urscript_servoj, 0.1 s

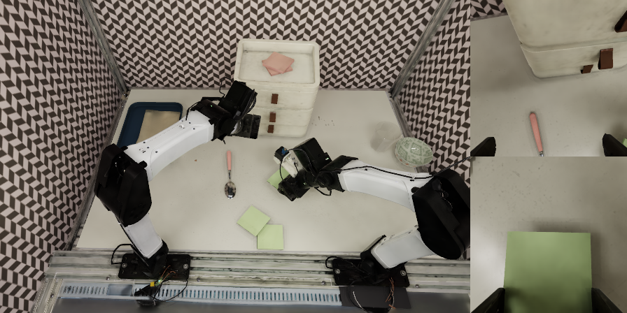R joints 38 82 43 -21 -4 -7, 255 -90 55, 34 36 -87, 72 -69 0, 74. L joints -39 95 83 -40 -18 -21, 377 73 198, 65 -12 -75, -19 -98 0, 93. Camera -198 47 859, 57 4 -82, 3 -100 -2
servoj([0.6701, 1.4374, 0.7541, -0.3645, -0.0676, -0.1284]) # right
rq_move(53) # right
servoj([-0.6834, 1.6521, 1.4502, -0.6983, -0.3172, -0.3711]) # left
rq_move(3) # left

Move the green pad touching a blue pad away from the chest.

servoj([0.6294, 1.3829, 0.7073, -0.3204, -0.1846, -0.2803]) # right
rq_move(165) # right
servoj([-0.7121, 1.6175, 1.3289, -0.6671, -0.3688, -0.4746]) # left
rq_move(0) # left
